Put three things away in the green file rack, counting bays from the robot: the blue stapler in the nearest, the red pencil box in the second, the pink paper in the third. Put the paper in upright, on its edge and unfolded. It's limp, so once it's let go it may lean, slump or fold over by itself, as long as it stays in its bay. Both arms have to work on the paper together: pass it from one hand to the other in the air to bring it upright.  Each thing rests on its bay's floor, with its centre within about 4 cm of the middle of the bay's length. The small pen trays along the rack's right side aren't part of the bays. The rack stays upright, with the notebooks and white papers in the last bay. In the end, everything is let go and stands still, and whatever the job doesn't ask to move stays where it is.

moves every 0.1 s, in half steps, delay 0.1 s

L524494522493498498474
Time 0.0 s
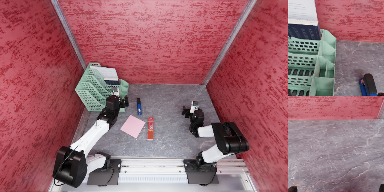C551 R595696379513529595599495488088 L458662379503533594600493499089

L548486546487498493474
L572510569465496494486
L585534578446494494500
L585572570427492496500
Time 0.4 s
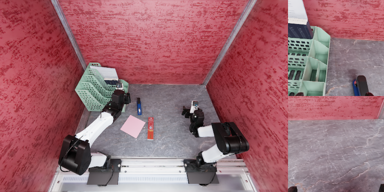C551 R595696379513529595599495488088 L467662388504543590600491499063

L581602552413492498500
L571608526413494498500
L565602507415496497500
L554592485422498497500
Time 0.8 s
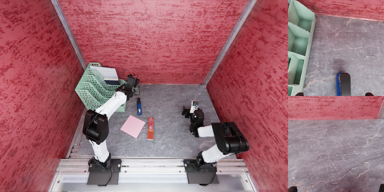C551 R595696379513529595599495488088 L481673403504571570599489505063

L546584473427500500500
L530586461436500503500
L518586457443500505500
L506566454458500505500
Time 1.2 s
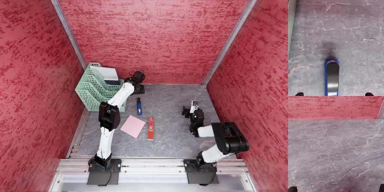C551 R595696379513529595599495488088 L489683405505588547599489509063

L501540462472500505500
L499518471484500503500
L501506483490500503500
L503504489494500502500
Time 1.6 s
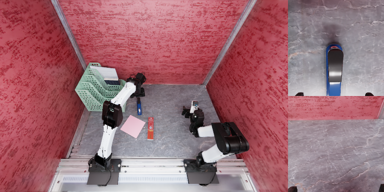C551 R595696379513529595599495488088 L489690401504594535599492510063

L503502491
L504506492
L503506495
L501506497
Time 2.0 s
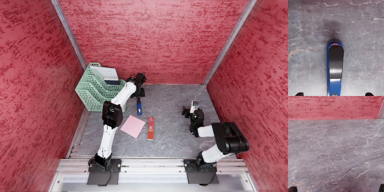C551 R595696379513529595599495488088 L489689400503594533599493510063

L500504500
hold
hold
hold
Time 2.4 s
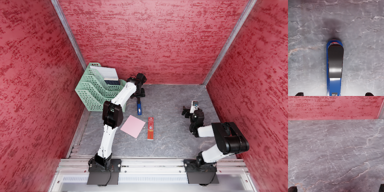C551 R595696379513529595599495488088 L489690400503594533599493510063

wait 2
L501522510496500501500
L504544518494500502500
L503572524490500503500
L500590525487500506500
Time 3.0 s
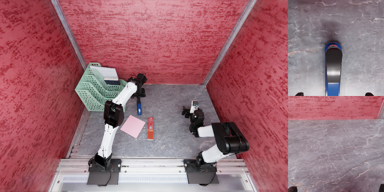C551 R595696379513529595599495488088 L490694402503595531599494510063

L498580526491500505500
L498566526492500502500
L495544518
L493530519498500501500
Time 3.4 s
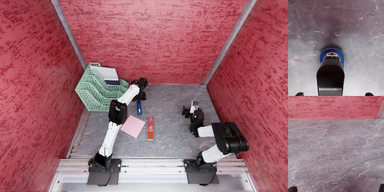C551 R595696379513529595599495488088 L491708404500597524599497510063

L490524514
L490520514
L488514510
L488506510
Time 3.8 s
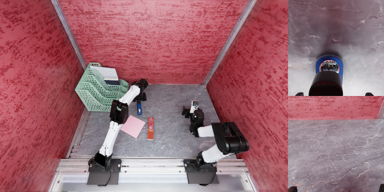C551 R595696379513529595599495488088 L492712405500597523599498511063

L488504510
L488506508
L490504507
L490504507
L491504505
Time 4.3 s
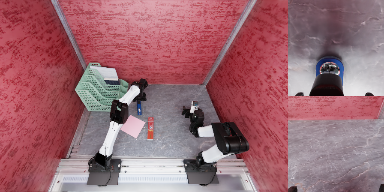C551 R595696379513529595599495488088 L491712406500597523599498511063

L495504504
L498504501
L499504498
hold
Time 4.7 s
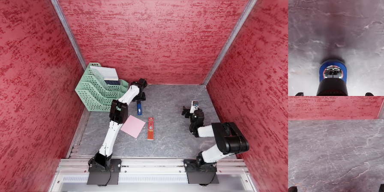C551 R595696379513529595599495488088 L490713407500597524599498511063

hold
hold
L501500497498500501460
L499500498498500501460
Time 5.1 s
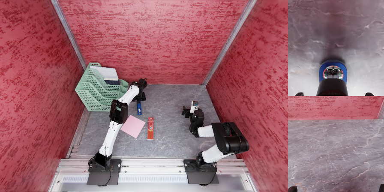C551 R595696379513529595599495488088 L490713407500597524599498510054

L499500498498500501460
L501498497498500501473
L501500497498500501473
L501498497498500501473
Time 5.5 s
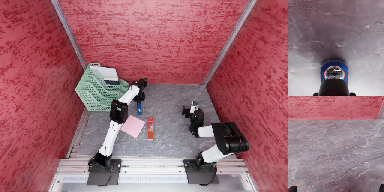C551 R595696379513529595599495488088 L490713407499597523599498510029

L501474497502502499490
L502450499504504499490
L491408490507516496490
L482366483509526495490
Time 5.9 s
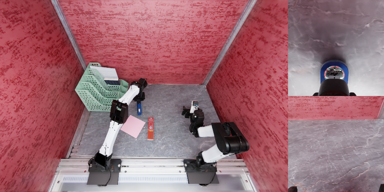C551 R595696379513529595599495488088 L490712406499597522600499509029

L463336470513544494490
L447302464520556491490
L437294461527570493490
L436308464530580497490
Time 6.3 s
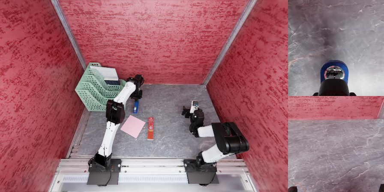C551 R595696379513529595599495488088 L484697402505597522599497490029

L438350463529586506490
L441388460526590515490
L442418455524590522490
L441424460525590526490
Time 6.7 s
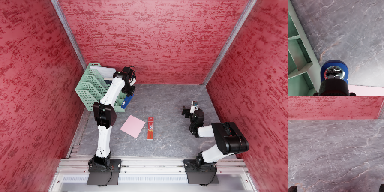C551 R595696379513529595599495488088 L473677398513595528589502454029

L439426467529588526490
L435426474534588527490
L430438484533588525490
L427446496535590525490
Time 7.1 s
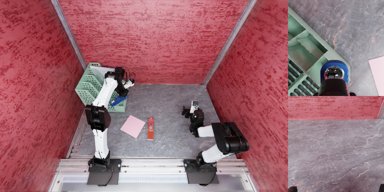C551 R595696379513529595599495488088 L460673391512595527558515420029

L418466513531592519490
L410482520525594519490
L398506522511588513490
L391534520495580510490
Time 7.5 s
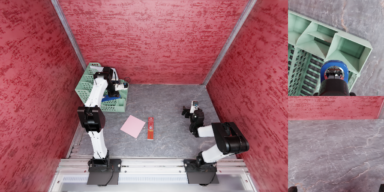C551 R595696379513529595599495488088 L446673392515595528526523406029

L407570504480558504490
L427590481469540501490
L464576474479526498490
L491550484491516499490
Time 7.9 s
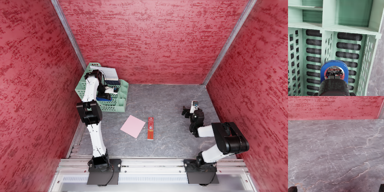C551 R595696379513529595599495488088 L427688395517598512503512401029

L505514496504512499490
L506492505508506499490
L506474511513504500490
L504474507510502499490
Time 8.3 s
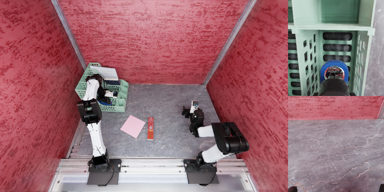C551 R595696379513529595599495488088 L426695393518598506498506400029

L506474505510502499490
L507474502508502499490
L507474502508502499490
L506474500508502498490
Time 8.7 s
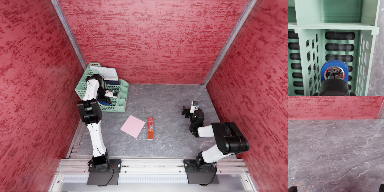C551 R595696379513529595599495488088 L426695393518598507498508400029

L506476500506502498490
L506482500
L504490501
hold
